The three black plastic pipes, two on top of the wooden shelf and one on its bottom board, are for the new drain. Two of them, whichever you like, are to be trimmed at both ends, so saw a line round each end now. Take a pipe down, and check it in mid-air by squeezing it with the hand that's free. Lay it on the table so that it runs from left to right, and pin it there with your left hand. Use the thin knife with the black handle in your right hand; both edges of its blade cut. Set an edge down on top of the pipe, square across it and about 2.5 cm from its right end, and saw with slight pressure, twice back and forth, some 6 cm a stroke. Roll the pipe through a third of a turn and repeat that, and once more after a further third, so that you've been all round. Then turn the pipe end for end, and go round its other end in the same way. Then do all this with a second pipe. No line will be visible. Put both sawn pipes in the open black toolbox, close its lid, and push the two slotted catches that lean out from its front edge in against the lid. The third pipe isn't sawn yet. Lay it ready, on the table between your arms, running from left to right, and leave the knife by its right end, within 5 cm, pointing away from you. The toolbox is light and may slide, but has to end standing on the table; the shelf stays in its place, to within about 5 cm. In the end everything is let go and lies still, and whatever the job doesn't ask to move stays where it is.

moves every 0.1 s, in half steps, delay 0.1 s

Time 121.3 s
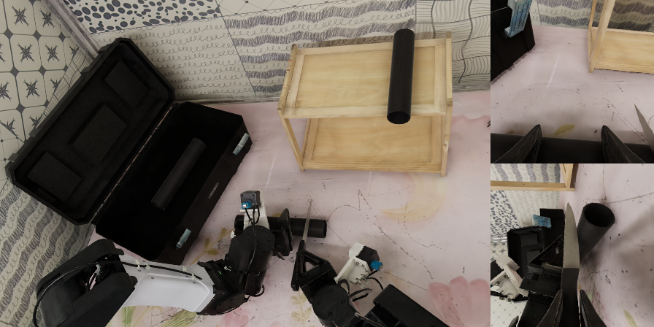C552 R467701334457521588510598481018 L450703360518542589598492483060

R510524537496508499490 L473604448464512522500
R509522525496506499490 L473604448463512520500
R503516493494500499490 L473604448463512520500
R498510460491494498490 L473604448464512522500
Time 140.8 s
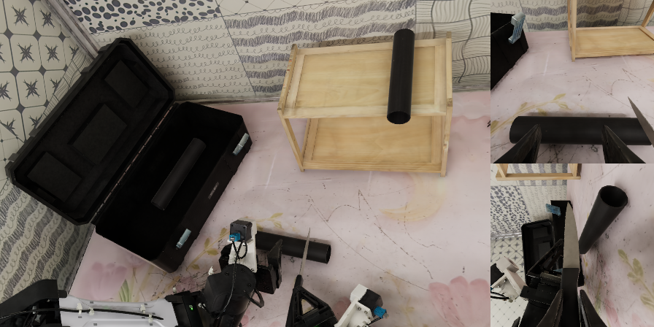C552 R465694312458516589504599484018 L448693340530542586595498468061

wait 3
L506508517
R500504500500500498490 L513512536
R502506500 L523524552500502500500
R504508499499502496490 L539522560503506495500
R506508499 L539526543503506493500
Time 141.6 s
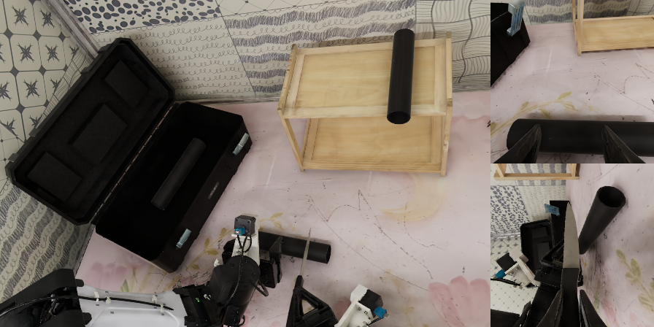C552 R465695312458517589505598483018 L447700346527545585595501470061

R506506499 L533528524502506491500
R506506501500504498490 L524528499497506495500
R508506500 L511544483488506500500
R506516501497504495490 L501564467477508509500
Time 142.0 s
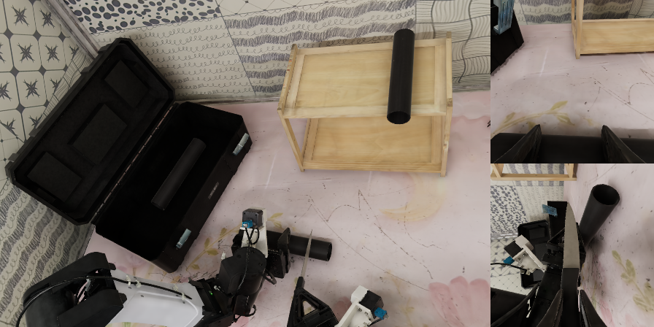C552 R465696312458518589506598483018 L450703351528542586595498470061

R504532501494502491490 L493582456470506512500
R502542502491502487490 L490592451464506515500
R500544502491502487490 L486604444461508518500
R500524502496502493490 L488602443461510520500
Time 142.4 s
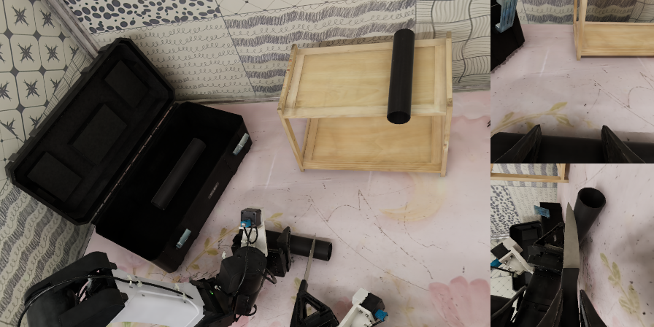C552 R465700313460522589510597480018 L450703351527542587596494473061

R504522499497500495490 L488602443464512522500
R506520521497506495490 L488602443464514524500
R507520545497512496490 L488602443464516524500
R512522571497518496490 L488602443464516526500
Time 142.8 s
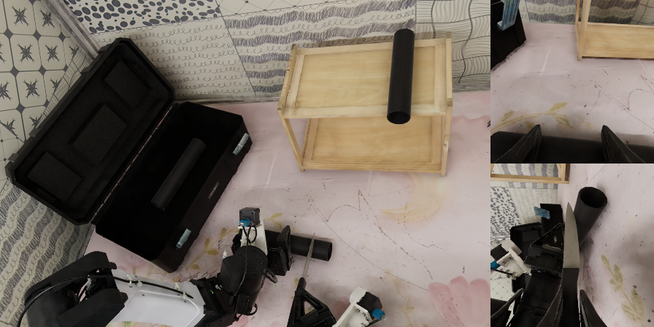C552 R464701314462521590509598481018 L450703351527542587596492474061

R521526583495522497490 L488602441464516526500
R520524557495516497490 L488602443464516526500
R516524540495510497490 L488602441464516526500
R514524530495508497490 L488602441464516526500
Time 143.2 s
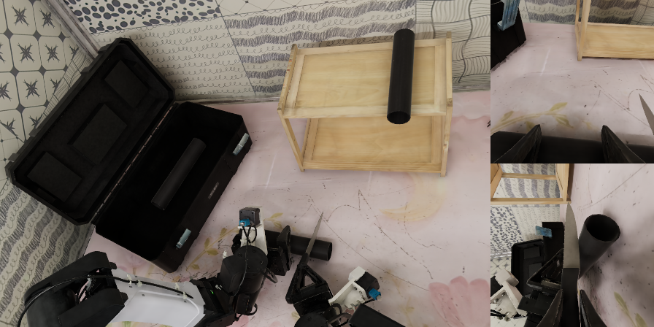C552 R466702327472521594507598481018 L450703351527542587596492474061

R506518499495500497490 L488602441464516526500
R499514465493490495490 L488602443464516526500
R496510429493482493490 L488602443464516526500
R493508407493476493490 L488602441464516526500
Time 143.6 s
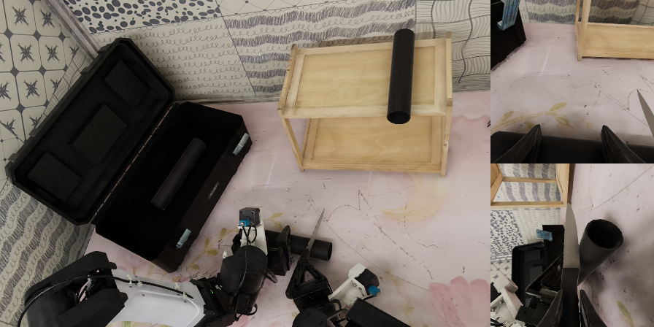C552 R466702326472520594506598481018 L450703351527542587596492474061

R495510425493480493490 L488602443464516526500
R501514443493484493490 L488602443464516526500
R505518454493486493490 L488602441464516526500
R508518488493496493490 L488602441464516526500
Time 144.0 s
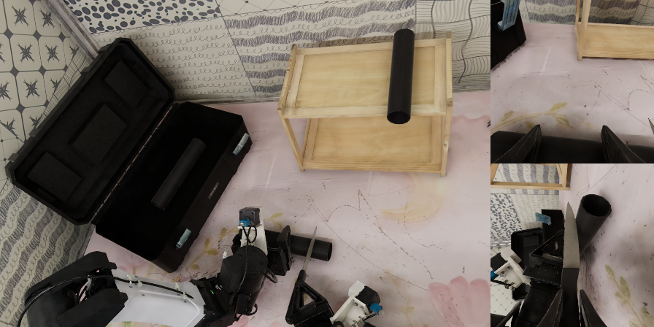C552 R465701316464521591509598481018 L450703351527542587596492474061

R509518525495506495490 L488602443464516526500
R512522559495514497490 L488602443464516526500
R516526580496520499490 L488602441464516526500
R516524558496514499490 L488602441464516526500
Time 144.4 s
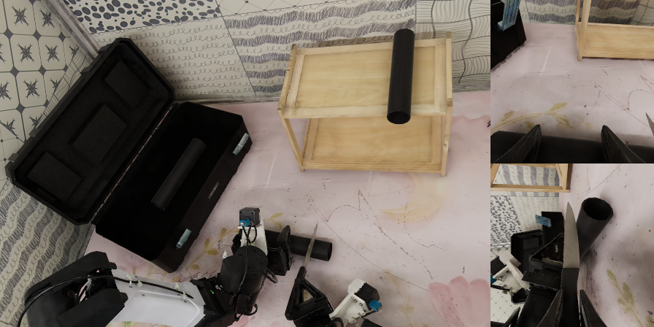C552 R465701321468521592508598481018 L450703351527542587596492474061

R517524542495510497490 L488602441464516526500
R516524529495508497490 L488604441464516526500
R505518497495498495490 L488602443464516526500
R497514464493490495490 L488604441464516526500
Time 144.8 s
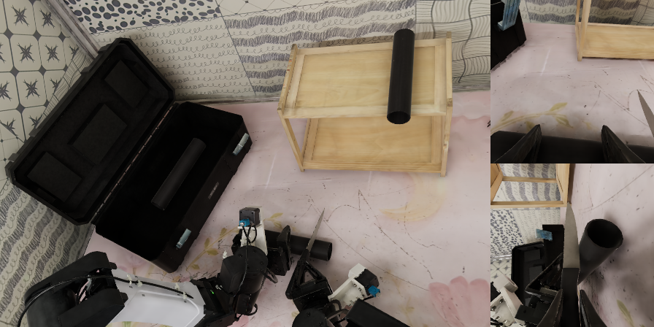C552 R466702329474520594506598481018 L450703351527542587596492474061

R494510430493482493490 L488604441464516526500
R491508408493474493490 L488602443464516526500
R497510425493480493490 L488602443464516526500
R503514442493484493490 L488602443464516526500
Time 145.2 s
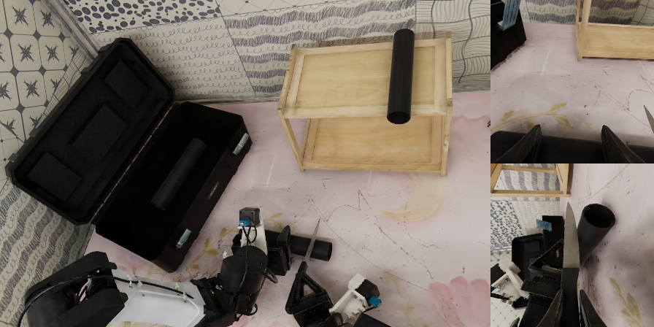C552 R465701320467520592508598481018 L450703351527542587596492474061

R505516452493486493490 L488602443464516526500
R507490462498488500490 L488602443464516526500
R509462472504492509490 L488602443464516526500
R507464484504496509490 L491602455464516526500
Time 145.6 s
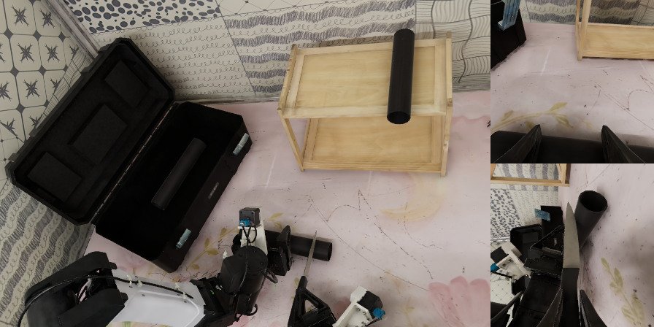C552 R465700314462521590510598481018 L450703351527542587596492474061

R503474493502496508490 L496602468466516525500
R504494499 L504602489468516525500
R507504505 L507604503470518524500
R509500514 L513604512470520522500
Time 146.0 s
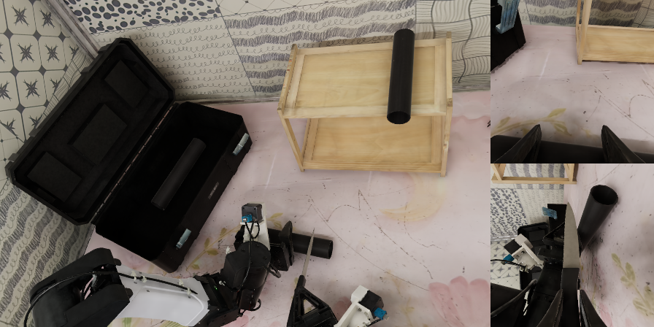C552 R465697313460519590507598483018 L452703355526541588597492475061

R511496522500500502490 L511604516470520522500
R509496527 L509606516470518524500
R506494527 L509606516470518524500
R504496530 L506606507470516524500
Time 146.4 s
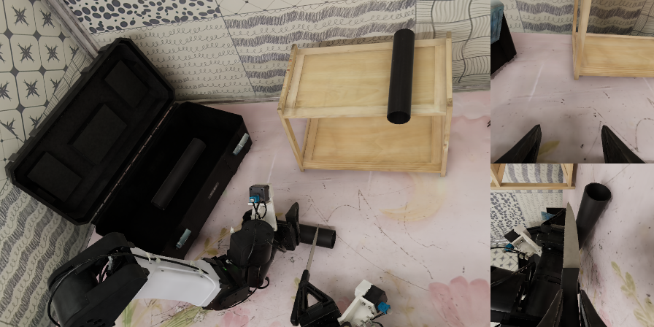C552 R467697316462519590506598482018 L456702365528538588596492473061

R504496530 L500606500470516524500
R501496526502496498490 L496594489474514522500
R498494521 L494580483480512520500
R497494513 L495558485485510517500
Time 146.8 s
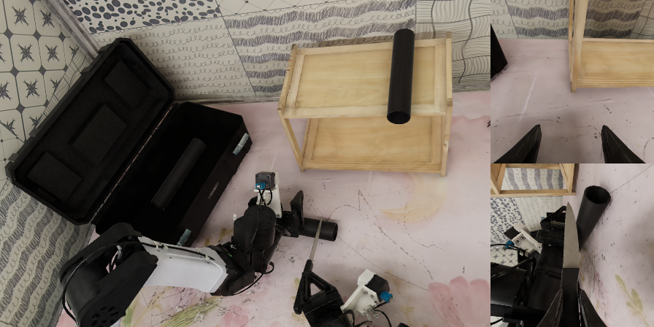C552 R469697321462519591505598481018 L458703371530537588595493470061

R497498507 L498536492493508514500
L500514498496506511500
L501494504502504508500
L500478500499504506500
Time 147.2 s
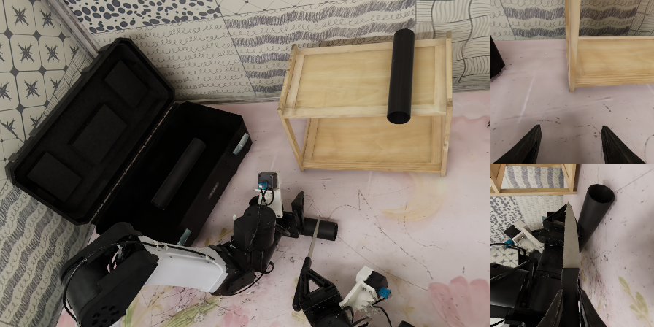C552 R468697322462519590506598481018 L459703371531538587595496468061

L499464496
L493460477
L488456462498500502500
L485474448496500501500
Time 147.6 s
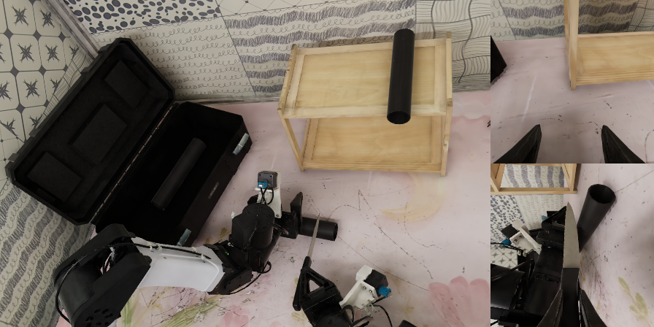C552 R468697322461519590507598482018 L458701370531540586594498467061

L484498442
L488522451494498501500
L489532466
L493530477494496499500
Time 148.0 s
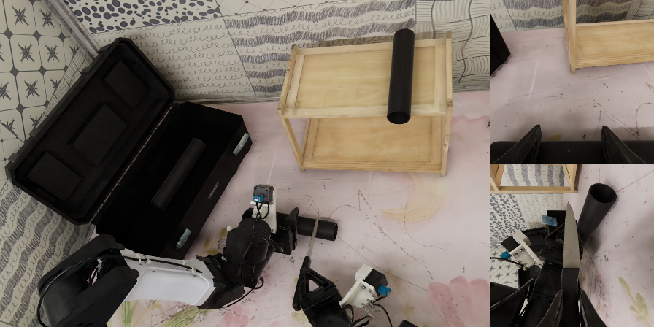C552 R468697322460519590507598482018 L455703362531543585594499466061

L492546471486498503500
L492546473487498505500
L489558467481500508500
L488568462478502513500
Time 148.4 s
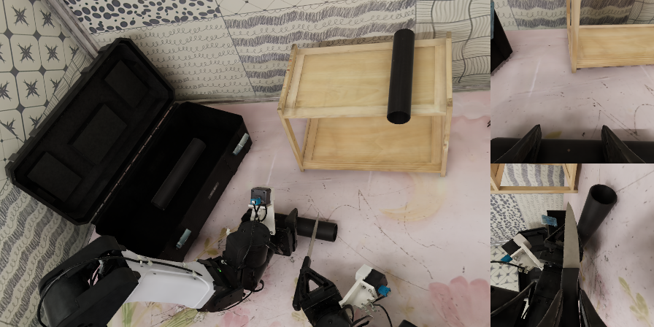C552 R468697322460519590507598482018 L455703361530542585595496468061

L485576458474502513500
L485582456473504516500
L485584454471504518500
L482590451469506520500
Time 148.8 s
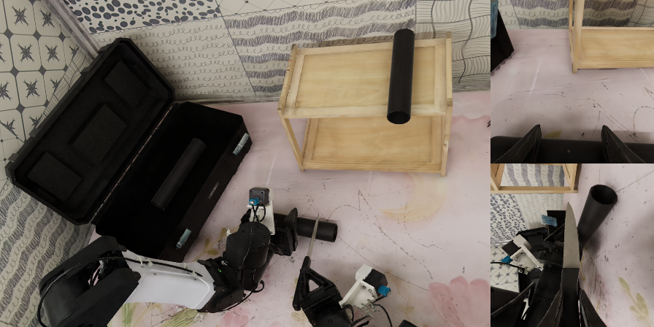C552 R468697322460519590507598482018 L455703361530542586595494470061

L481594449468506521500
L481598445466506523500
L480602443464508524500
L480604441464508526500
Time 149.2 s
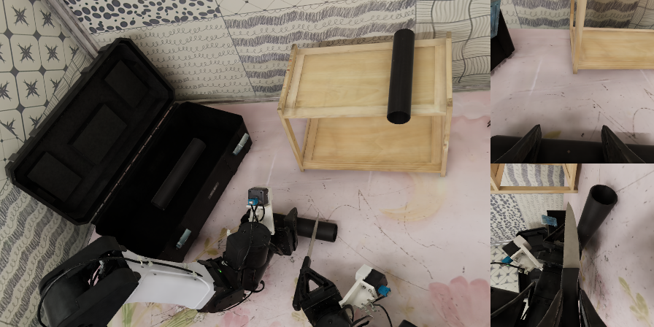C552 R468697322460519590507598482018 L454703361530542586595492471061

L480604443464508526500
L480604443464508526500
L480604443464510526500
L480604443465510528500
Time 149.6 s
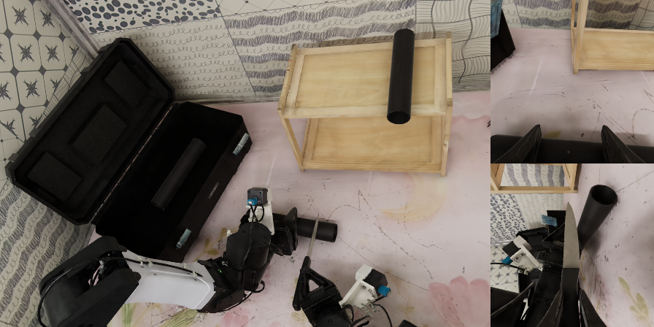C552 R468697322460519590507598482018 L454703361529541586595491472061

L480604443465510528500
L480604443465510528500
L480604443465510528500
L480604443465510528500
R505514503498502498490 L480604443465510528500
R508528509495504495490 L480604443465510528500
R508538509492502491490 L480604443465510528500
R503536505492502491490 L480604443465510528500
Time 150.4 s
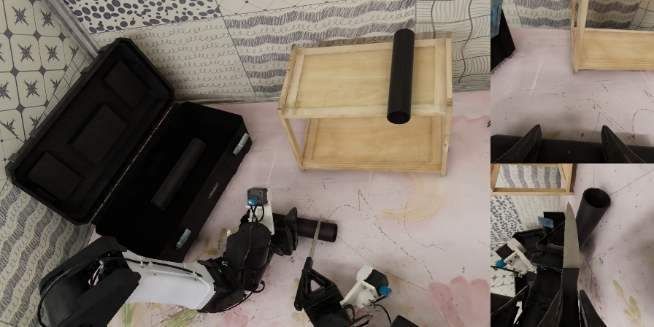C552 R469699323462522590509598480018 L454703361529541586595491472061

R500520502495500495490 L480606443465510528500
R500520498495500495490 L480606443465510528500
R506520519495504497490 L480604443465510528500
R507520544495510497490 L480604443465510528500
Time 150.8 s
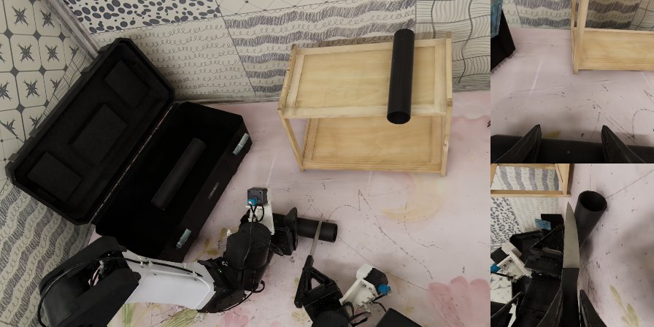C552 R469701324463522590509598480018 L454703361529541586595491472061

R514524569497516496490 L480606443465510528500
R517526576498518498490 L480606443465510528500
R515526552495512497490 L480604443465510528500
R515522536495508497490 L480604441465510528500
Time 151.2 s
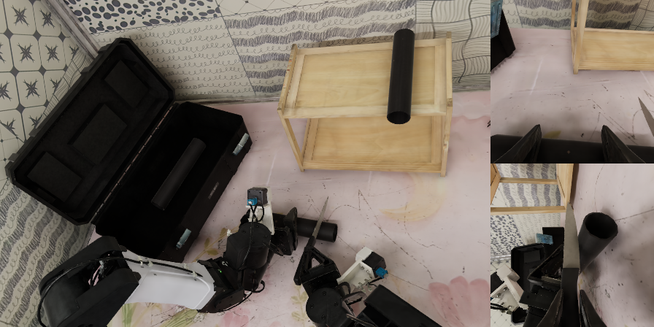C552 R470702336471521594506598480018 L454703361529541586596491472061

R513522524495506497490 L480606441465510528500
R498516492495498497490 L480604443465510528500
R490512461493490495490 L480604443465510528500
R485506426493484495490 L480604443465510528500
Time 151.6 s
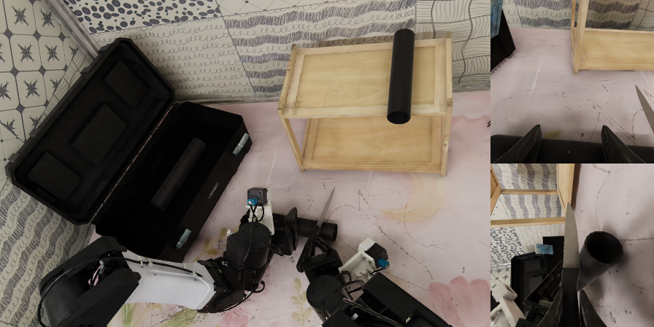C552 R472703340475520595505598481018 L454703361529541586596491472061

R482504402491478494490 L480604443465510528500
R486508419491482494490 L480606443465510528500
R494512438491486494490 L480606443465510528500
R498516449491488494490 L480606443465510528500
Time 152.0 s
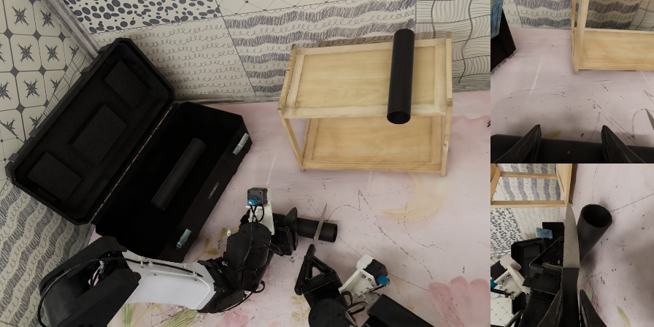C552 R470701329467521592508598480018 L454703361529541586596491472061

R503518483493496495490 L480604443465510528500
R504518518493504497490 L480604443465510528500
R511522553495512497490 L480606443465512528500
R515526574496516499490 L480606443465512528500
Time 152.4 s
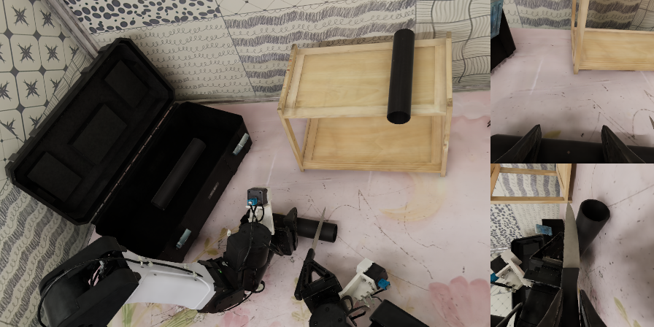C552 R469701329467521592508598480018 L454703361529541586596491472061

R515524554496512499490 L480604443465510528500
R511524536495508497490 L480606443465510528500
R509522525495504497490 L480606443465512528500
R496516493493496497490 L480604443465512528500
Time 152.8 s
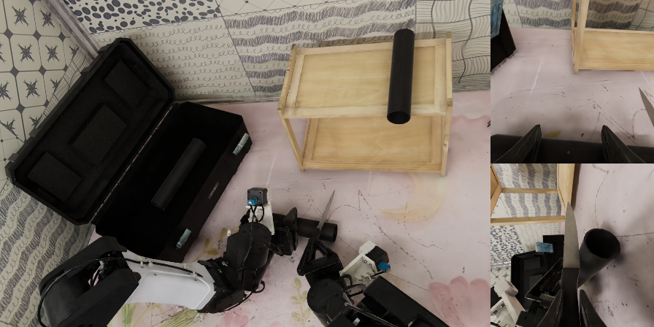C552 R472703339475520595506598480018 L454703361529541586596491472061

R490510459493490497490 L480604443465512528500
R483506424491482496490 L480606443465510528500
R480504402491476494490 L480606443465512528500
R484508420491480496490 L480604443465512528500
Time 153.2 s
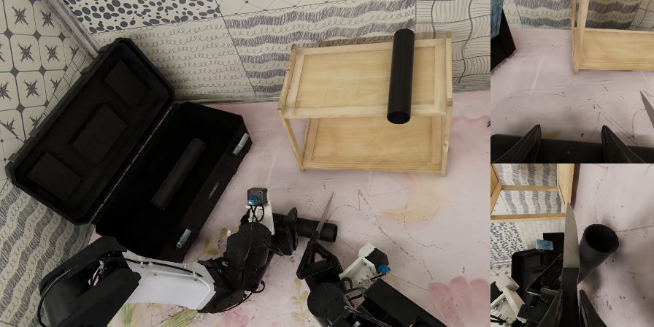C552 R471702335472521594507598481018 L454703361529541586596491472061

R492512438491484496490 L480606443465512528500
R496514448491488494490 L480606443463510528500
R499488455498490500490 L480604443465510528500
R499462464504492507490 L480606443465510528500
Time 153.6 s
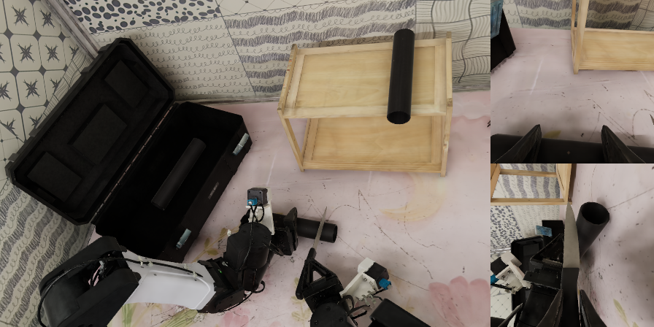C552 R470701327466522591509598480018 L454703361529541586596491472061

R502466479504496507490 L485604456465512528500
R501478485501496506490 L490606469467512527500
R502500491 L496604491468512525500
R504510497495496497490 L502604508470512524500
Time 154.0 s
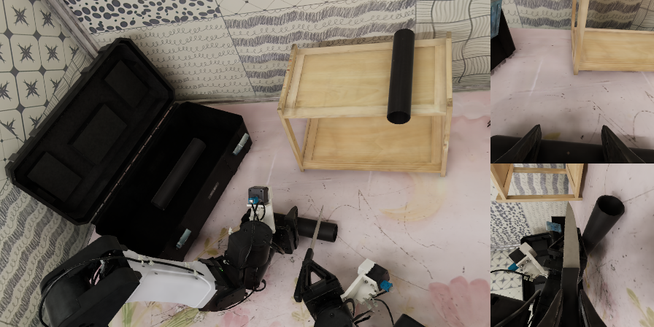C552 R470695325464517592505599484018 L455703362529541586596492472061

R507508507495496497490 L508604519472514524500
R507506515 L509606523472514524500
R504506511 L501606504470514524500
R498504513 L497608496470512522500
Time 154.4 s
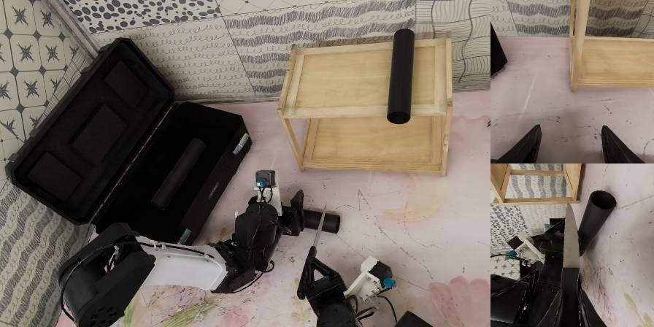C552 R471696327464518592505598483018 L459703372529539587596492472061

R496506511497494496490 L494608493470512522500
R498508513497496496490 L495608497472510522500
R498510509497496495490 L494608489470510522500
R497512507497496495490 L491608484470508522500
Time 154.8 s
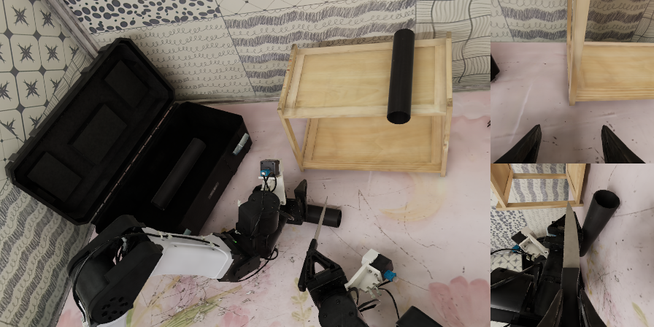C552 R472695330464517592504598483018 L461703378530538587595493470061

R500512508497496495490 L488610482470508522500
R500512510497496495490 L488608482469508520500
R500510510497496495490 L488608482469508520500
R497510505497494495490 L487610476468508521500
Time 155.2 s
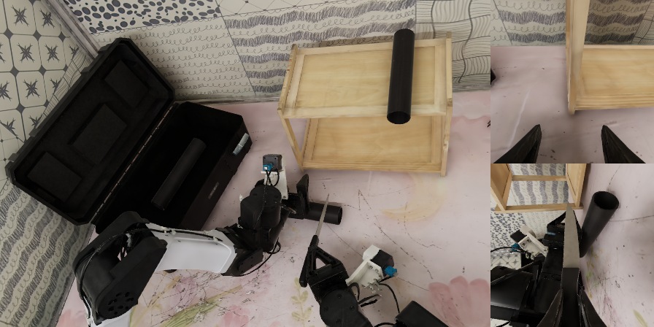C552 R473695332465517592504598483018 L462703381531537588595493470061

R497510507497494495490 L484610473468506523500
R498512509497496495490 L483610467468506523500
R497512507497496495490 L483610465468506521500
R496510501497496496490 L481610465468506521500
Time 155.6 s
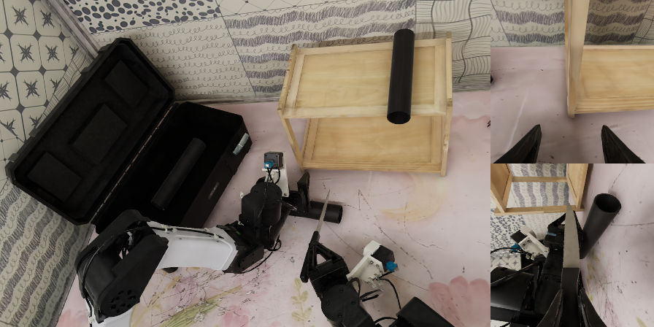C552 R473695334465517592504598483018 L463703382531537587595494469061

R495510497497494496490 L483610465468506521500
R495510497497496496490 L481610465468506521500
R497510496497496496490 L481610465468506521500
R497508496497496496490 L481610465468506521500
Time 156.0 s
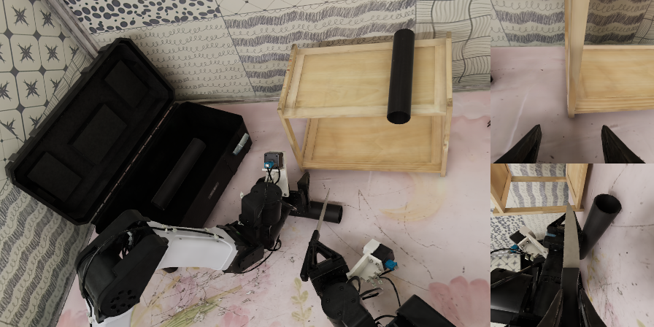C552 R473696334465518592505598483018 L463703382531537587595494469061

R497506496 L483610465469506520500
R497506496 L483610465469506520500
R500504498 L481608465469506520500
L481610465468506521500
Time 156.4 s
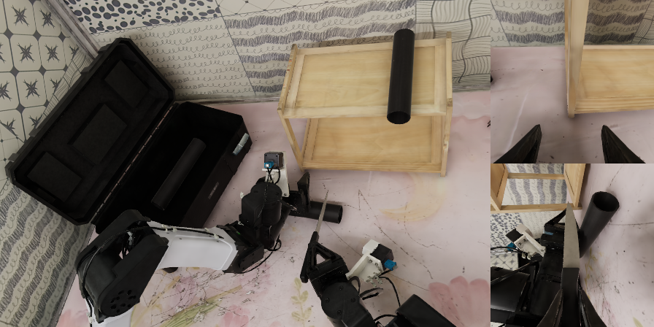C552 R473696334463519591506598482018 L463703382531537587595494469061

L481608465468506521500
L481610465468506521500
L483610465468506521500
R500514498497500496490 L483608465468506521500
R498528498493500495490 L481610465468506521500
R498540498491500494490 L481608465468506521500
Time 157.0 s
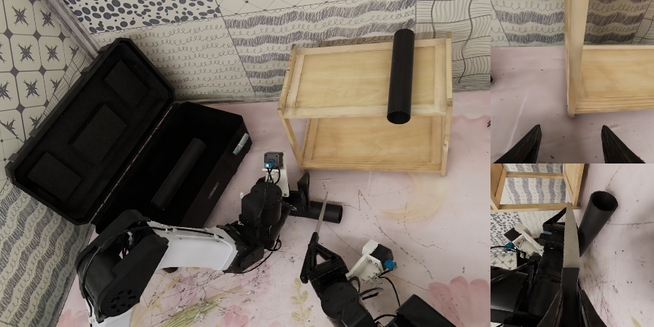C552 R473697333463520591507598481018 L463703382531537587595494469061

R496544499491500494490 L481608465469506520500
R496528501493500495490 L481608465469506520500
R496522501493500497490 L481610465468506521500
R504522522494506499490 L481610465468506521500
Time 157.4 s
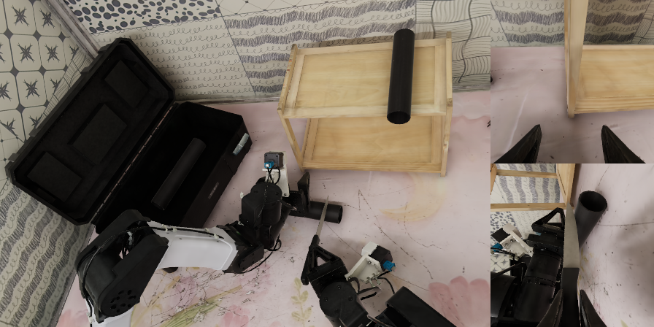C552 R472701334463522590509597479018 L463703382531537587595494469061

R507522545496510499490 L481610465468506521500
R514526571498516500490 L481608465468506521500
R523530581498518500490 L481608465468506521500
R522528569496516501490 L481608465468504521500
